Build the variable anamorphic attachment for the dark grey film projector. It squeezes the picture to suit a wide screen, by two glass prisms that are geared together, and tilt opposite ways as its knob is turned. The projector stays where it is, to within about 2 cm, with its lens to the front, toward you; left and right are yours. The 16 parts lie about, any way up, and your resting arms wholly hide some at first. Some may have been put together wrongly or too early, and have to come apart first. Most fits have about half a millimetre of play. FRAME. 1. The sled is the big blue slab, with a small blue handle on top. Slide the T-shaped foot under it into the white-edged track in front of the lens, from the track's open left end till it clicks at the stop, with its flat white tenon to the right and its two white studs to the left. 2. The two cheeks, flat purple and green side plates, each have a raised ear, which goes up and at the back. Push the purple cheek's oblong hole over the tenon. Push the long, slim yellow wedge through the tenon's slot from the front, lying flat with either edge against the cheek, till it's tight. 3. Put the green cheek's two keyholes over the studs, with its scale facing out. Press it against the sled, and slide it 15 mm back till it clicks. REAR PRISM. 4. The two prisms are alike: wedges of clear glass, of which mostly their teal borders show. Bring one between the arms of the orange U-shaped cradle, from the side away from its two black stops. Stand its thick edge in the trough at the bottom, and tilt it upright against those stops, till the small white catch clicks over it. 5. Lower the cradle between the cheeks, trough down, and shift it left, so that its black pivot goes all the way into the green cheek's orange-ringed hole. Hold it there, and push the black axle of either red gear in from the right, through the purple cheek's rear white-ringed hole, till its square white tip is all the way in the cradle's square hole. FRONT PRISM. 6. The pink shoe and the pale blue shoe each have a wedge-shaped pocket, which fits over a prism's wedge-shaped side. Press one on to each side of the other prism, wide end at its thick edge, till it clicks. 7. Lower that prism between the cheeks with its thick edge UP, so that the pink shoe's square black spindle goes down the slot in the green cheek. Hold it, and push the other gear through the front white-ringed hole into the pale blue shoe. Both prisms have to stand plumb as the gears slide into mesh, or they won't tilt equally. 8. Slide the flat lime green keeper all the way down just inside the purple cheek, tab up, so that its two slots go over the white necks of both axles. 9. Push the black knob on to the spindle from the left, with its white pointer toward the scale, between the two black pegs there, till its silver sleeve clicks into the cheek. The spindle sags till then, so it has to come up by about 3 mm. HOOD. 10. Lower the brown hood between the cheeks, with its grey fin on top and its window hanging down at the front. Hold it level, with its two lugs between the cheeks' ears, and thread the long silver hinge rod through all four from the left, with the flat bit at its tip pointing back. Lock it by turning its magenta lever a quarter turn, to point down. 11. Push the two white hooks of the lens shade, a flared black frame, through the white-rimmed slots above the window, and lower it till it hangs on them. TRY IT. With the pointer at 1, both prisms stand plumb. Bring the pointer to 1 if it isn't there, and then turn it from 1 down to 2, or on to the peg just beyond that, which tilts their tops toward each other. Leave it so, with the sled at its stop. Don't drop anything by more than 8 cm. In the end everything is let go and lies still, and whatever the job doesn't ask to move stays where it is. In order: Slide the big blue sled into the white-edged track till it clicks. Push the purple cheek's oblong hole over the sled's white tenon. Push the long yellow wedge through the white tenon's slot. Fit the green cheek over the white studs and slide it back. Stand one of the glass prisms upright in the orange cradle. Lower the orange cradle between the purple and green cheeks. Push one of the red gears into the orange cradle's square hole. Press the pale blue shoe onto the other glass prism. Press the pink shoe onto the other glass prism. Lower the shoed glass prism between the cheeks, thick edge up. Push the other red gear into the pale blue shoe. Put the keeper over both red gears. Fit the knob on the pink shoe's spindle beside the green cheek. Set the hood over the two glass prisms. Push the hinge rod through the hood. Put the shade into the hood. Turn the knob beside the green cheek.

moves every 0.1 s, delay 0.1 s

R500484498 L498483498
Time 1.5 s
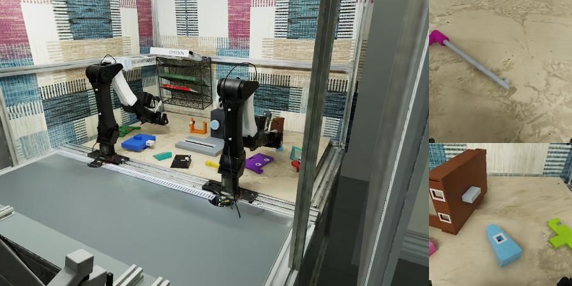C522 R567620569550527583586497449094 L426629649532552580592503461093

R500467496499500500500 L495465496499500501500
R505461500492500503500 L489453501493500506500
R511465506486501507500 L485448508489501510500
R513489505476501512500 L477464505481501514500
R510513499470500516500 L470485493473502518500
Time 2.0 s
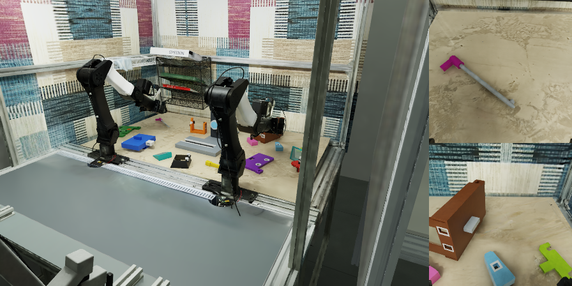C522 R570603571550527582586496449094 L424612652529553579593505463093

R504521490468500517500 L467495478469503518500
R500517487470500517500 L466493471469504517500
R497514487476499514500 L474499471474504513500
R495509484479499512500 L476498466476504511500
R493506481480499512500 L476495463476504509500
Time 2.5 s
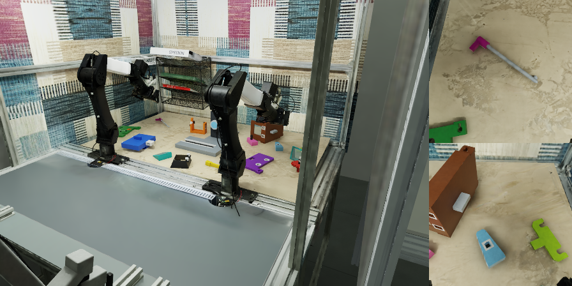C522 R573603571545556569586494449094 L413601650519576563591510461093

R493500482481499511500 L475487464477504508500
R492493481483499511500 L475480463479504507500
R490493478483499511500 L477481458479504506500
R488493475482498512500 L478482454478504506500
R489498480486498510500 L484490463482503504500
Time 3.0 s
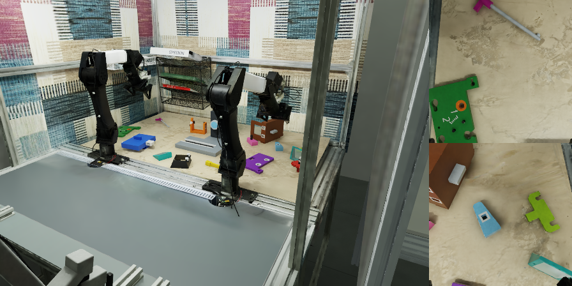C522 R572600565538573556586493450094 L405592640514588545590508457093

R486496478486498510500 L485490462483503503500
R483494474485498511500 L485489459482503502500
R482487471484499512500 L483481456482502502500
R486489477488499509500 L488485465486502501500
R481490472487499511500 L493494473489502501500
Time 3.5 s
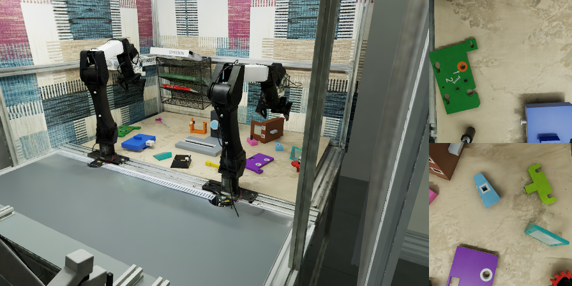C522 R569595558531584545587494451094 L399585629511595530589504455093

R477490467485498512500 L497502482491502501500
R476485465484498513500 L499502488494502500500
R481488473488498510500 L499500493496501500500
R480493474489499510500 L500499495
R480497475490499509500 L500499497
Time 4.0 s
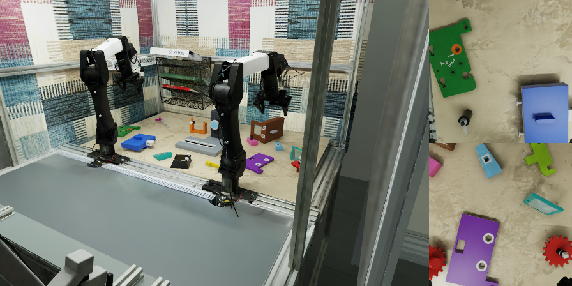C522 R565588550523591534588496452094 L398584624510597523588502453093

R481494477491499509500 L500500498
R484491480493499507500
R486492483494499506500
R487494485494499506500
R488495486494499506500
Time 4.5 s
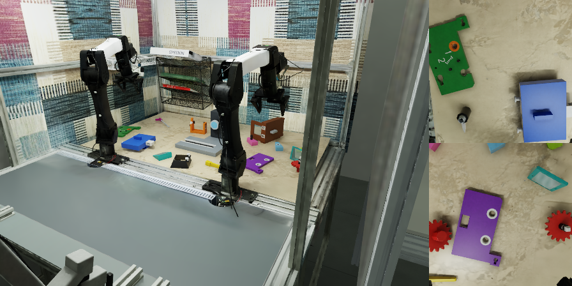C522 R560586544517595526588497453094 L398584623511597521588501453093

R490495487495499505500
R490495488495499505500
R490495488496499505500
R492495491497499504500
R493497493498499503500
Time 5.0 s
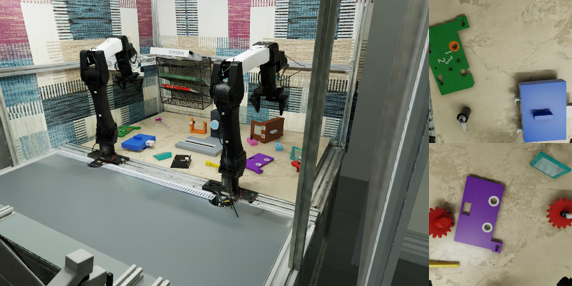C522 R558585541514597522588498453094 L398584623511597521588501453093

R494498495498499503500
R495498496498499503500
R495498496499499502500
R495497496
R496498497
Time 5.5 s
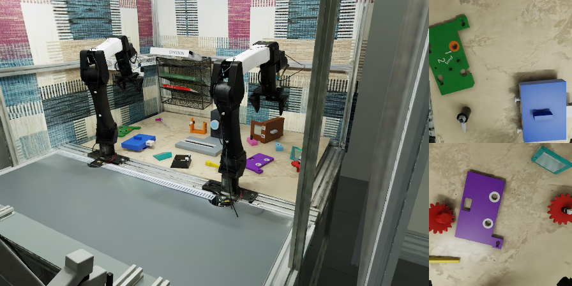C522 R558584540512597521588499453094 L398584623511597521588501453093

R497498497
R498498498
hold
hold
hold
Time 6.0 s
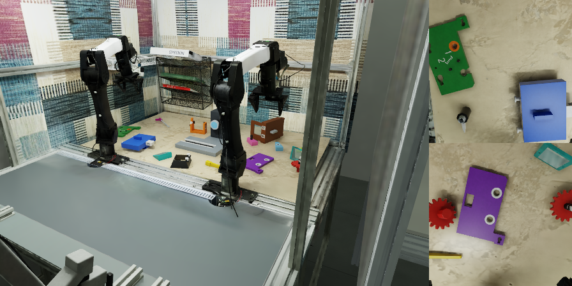C522 R557584539511597520589500454094 L398584623511597521588501453093

hold
L502506496500508500460
L505512492499516501460
L507518488498522502460
L508519485499526502480
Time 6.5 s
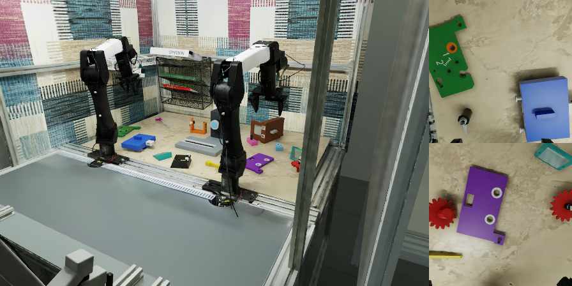C522 R557584539511597520589500454094 L398586622511598519585501447049

L508518484500528501490
L509518483501529501500
L510518482501530500500
L511519482500530500500
L510519482500530500500
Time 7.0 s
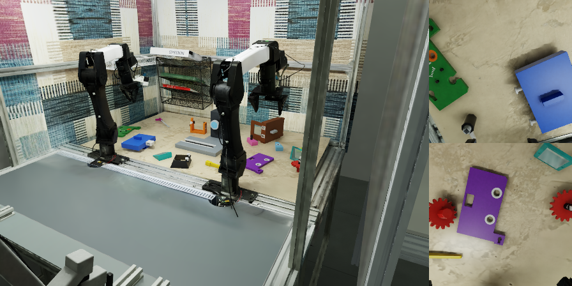C522 R557584539511597520589500454094 L399594617514598513565501424034

L510519482500530499500
L510520481500530499500
L509520480501530498500
L509520479501531498500
L509520479501531497500
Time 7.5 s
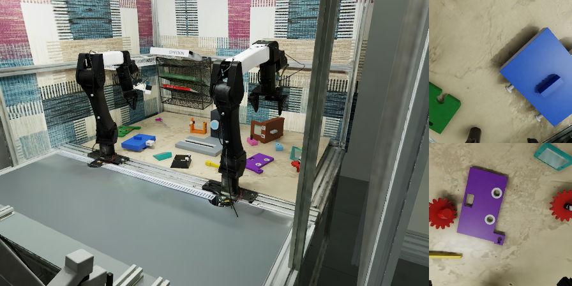C522 R557584539511597520589500454094 L401602611516598506537500407034

L509519479500531497500
L509520478500530496500
L509520477500530496500
L508521475500530496500
L508519476500529496500
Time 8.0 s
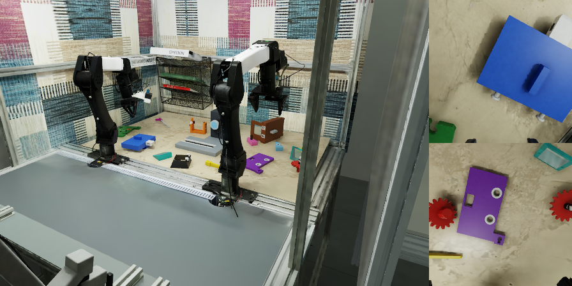C522 R557584539511597520589500454094 L403610604519598500504499400034

L507517478500526495500
L507514480500522495500
L506509485500516496500
L505508486499514497500
L505508486499512497500
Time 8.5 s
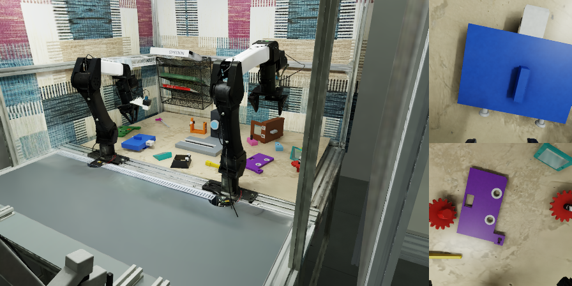C522 R557584539511597520589500454094 L404616599521598496479501402034

L504509483498512497500
L504509483498512497500
L504508483498512497500
L505508483497512497500
L504506485497509497500
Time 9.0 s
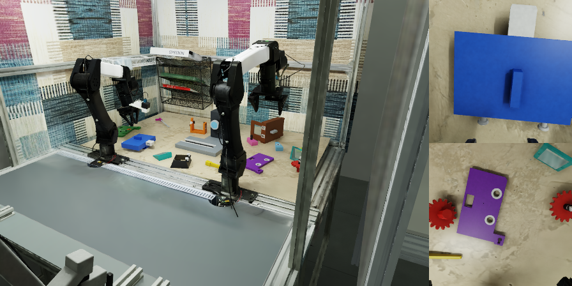C522 R557584539511597520589500454094 L404618597522597495468503405034

L504504487497506498500
L504503488497504498500
L503503489497503498500
L503503488497503498500
L503503488497503498500
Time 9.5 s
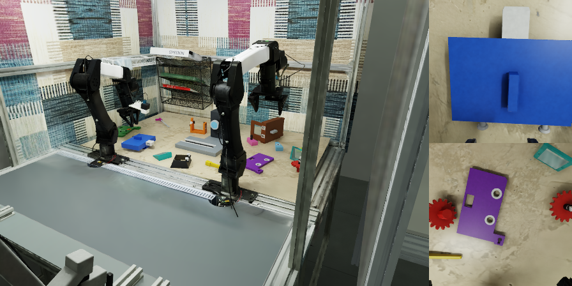C522 R557584539511597520589500454094 L405619597523597494464503407034

L502502490497502499500
L502500493
L500500495
L499501496
L499501497
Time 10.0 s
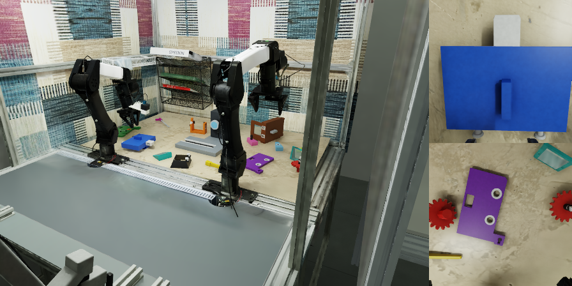C522 R557584539511597520589500454094 L406619595524597492462502408034

L499501498
hold
hold
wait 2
L502512500
L505522499
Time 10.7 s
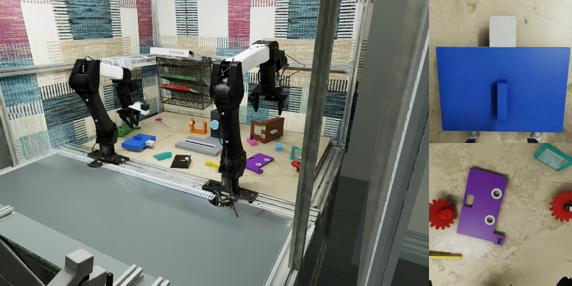C522 R557584539511597520589500454094 L405620594524597491462501408034

L506528501
L507521506
L507517511504498499500
L507514511504498499500
L507514509503498499500
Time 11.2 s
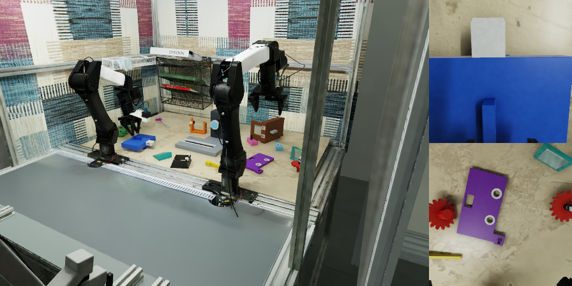C522 R557584539511597520589500454094 L407629591523597488461498408034

L506512508503498499500
L506510508503499499500
L505507508503499499500
L504507507
L504508506
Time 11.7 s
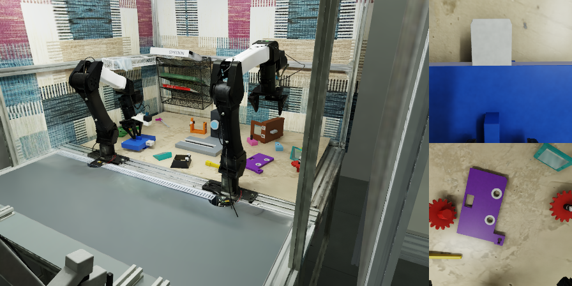C522 R557584539511597520589500454094 L408633591523597489461499408034

L504508505
L504506506
L503503507
L503502507
L503501506
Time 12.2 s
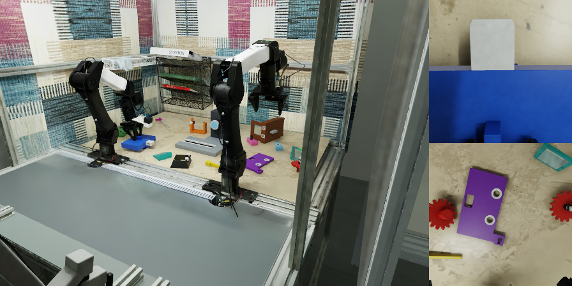C522 R557584539511597520589500454094 L408635591524597489461499408034

L502501505
L502501505
L502501504501499500466
L501501503501499500466
L501500502501499500487
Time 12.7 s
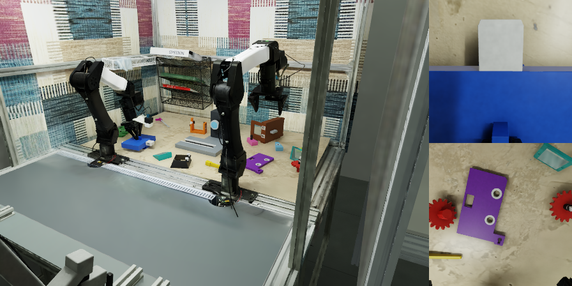C522 R557584539511597520589500454094 L409635592524597490462500408011

L500500501500500500491
L500500500500500500491
L500500500500500500491
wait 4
R497506514504503503500 L501487502
R494511528507507505500 L503473503
R493515534509509507500 L504465505
R489519539510511509500 L514465514501502500491
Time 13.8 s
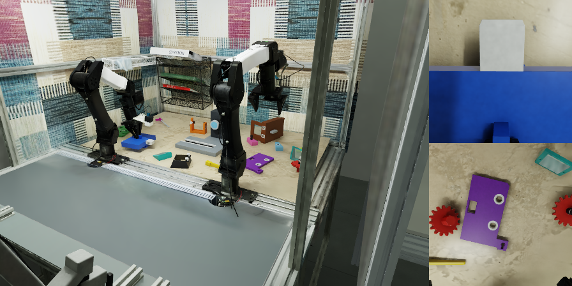C522 R556584542511596524587502451094 L409632593524597490462500408010

R489520540511512511500 L521471519500503500491
R488520542511512511500 L527476522499504501491
R486519542511512512500 L531483525500503500491
R484519542511512513500 L533487525501502500491
R483518541511512513500 L535491525501502499491
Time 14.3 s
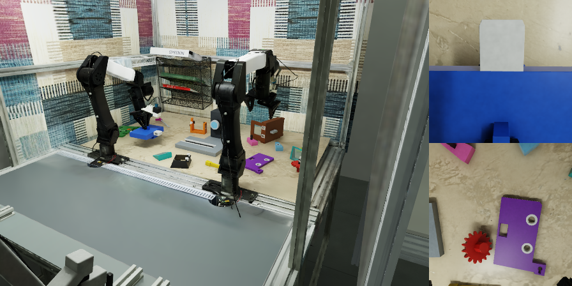C522 R551590555505594534580517442094 L419624601523597488457499410010

R481518539510512514500 L538494526502502499491
R479518538510512515500 L541496527503502498491
R477518537510511515500 L543497526504502498491
R473518537509511517500 L542501523504502498491
R470518538509511518500 L541505520504502497491
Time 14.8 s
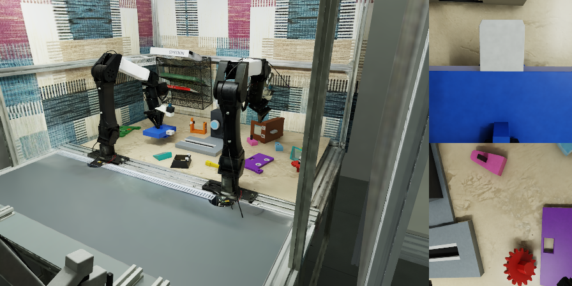C522 R543596567496590544568535435094 L434626609521597485452496412010

R473516534508510517500 L533505517504501497491
R471517531507510518500 L522503513504500497491
R468516531507510519500 L513500511504499497491
R470515527506508517500 L509497510504499497491
R467515525505508519500 L506496508504499497491
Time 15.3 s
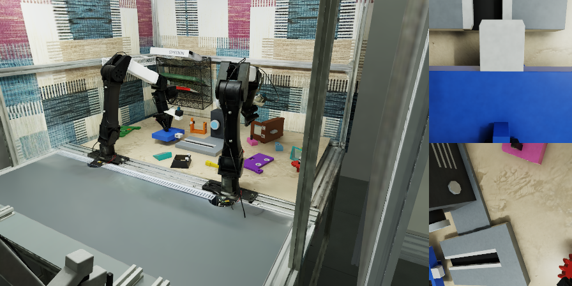C522 R531602577484584552552552432094 L443631611521597485451497413010

R465515525504508520500 L505496507503500498491
R468513521504506518500 L504496505
R464514519503506520500 L503496504
R462514518502506521500 L502496504
R465512516501505518500 L502496504
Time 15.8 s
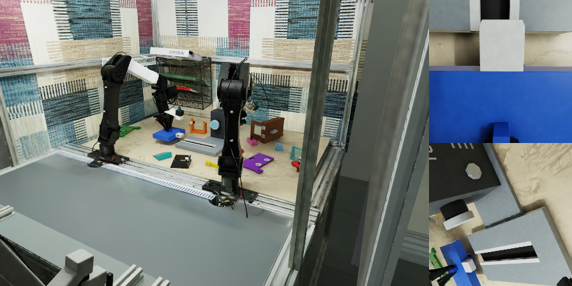C522 R519607583472577557534564431094 L444631612521597486451498413010

R462513514500505520500 L502496504
R460513511500505521500 L502496504
R465512508500504519500 L502496504
R464512506498503519500 L502496503
R465509506498503519500 L502496503
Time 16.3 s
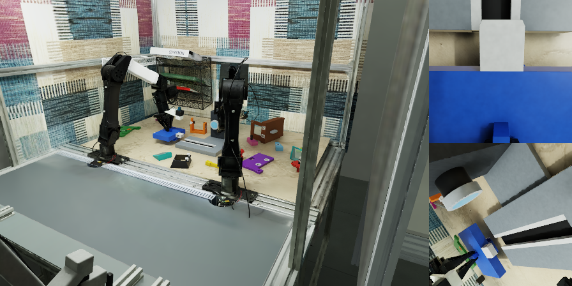C522 R505611586459570558515568429094 L444631612522597486451499413010

R465510505498502518500 L501497502
R474509503498501514500 L501498501
R479508502498501512500
R481506501498501510500
R479508499498500510500
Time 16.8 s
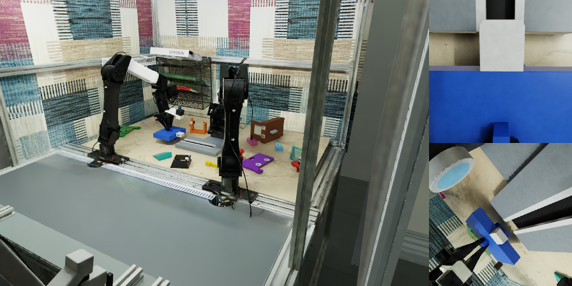C522 R495612587449564558502568427094 L444631613522597487451499413010

R481509498498499509500
R484509498498499508500
R486508498498499507500
R485508498498499506500
R485509498498499506500
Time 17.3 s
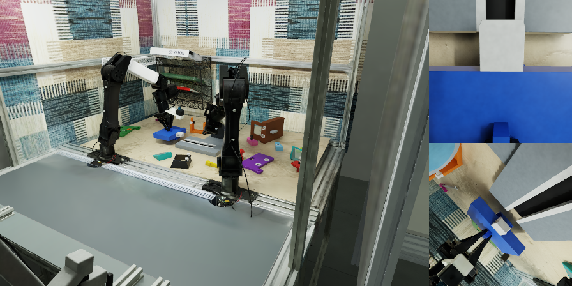C522 R490613586445560557495567426094 L444631613522597487451500413010

R487509498498499505500
R490509498498499504500
R493508499498499503500
R494508499
R495508498
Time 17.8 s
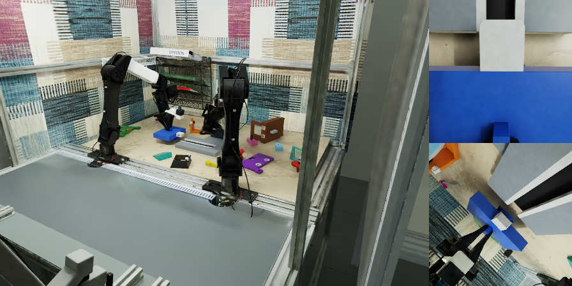C522 R488613586443559557492565425094 L444631613522597487451500413010

R495508498
R495507498
R496507498
R497505499
R499502500
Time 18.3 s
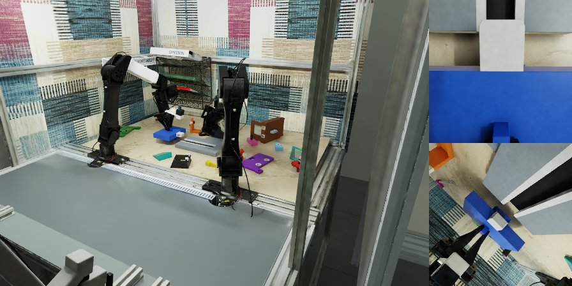C522 R487615586441559556492564424094 L444631613522597487451500413010

R499500500
hold
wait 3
L503500499
L505501498
L508502497
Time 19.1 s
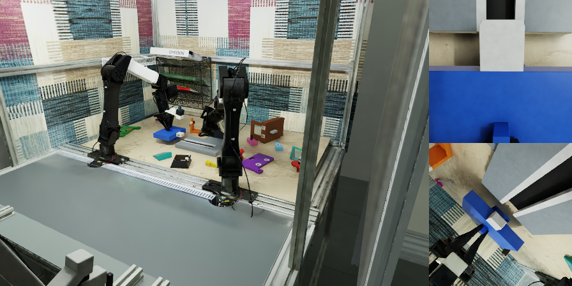C522 R486616586441558556492564424094 L445631613522597487451500413010

L509503497
L507503498
L506505498500499500491
L506507498
L505507497
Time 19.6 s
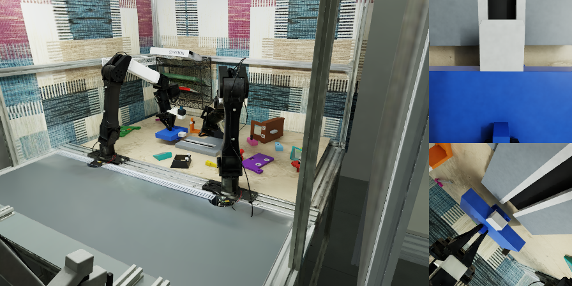C522 R486616586441558556492564424094 L447630612523597488449502414010

L505509496
L505510496
L503511496
L501511497498498502491
L499511498498498502491
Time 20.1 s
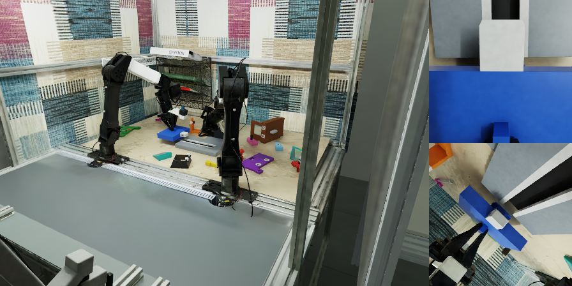C522 R486616586441558556492564424094 L450630611524596489449503414010

L499511497497498502491
L498511497497498502491
L498511497497499502491
L498511497497499502491
L497510496498499502491
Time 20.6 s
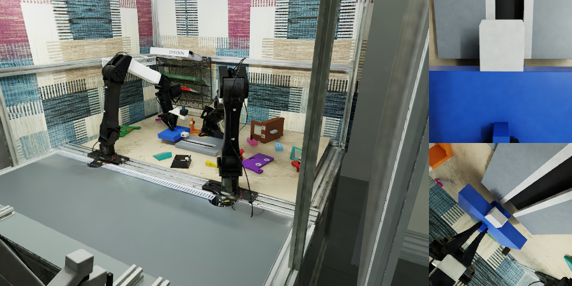C522 R486616586441558556492564424094 L450631612525596489450503414010

L498506496
L499502498
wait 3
L500499500500501501491
L500500500
hold
hold
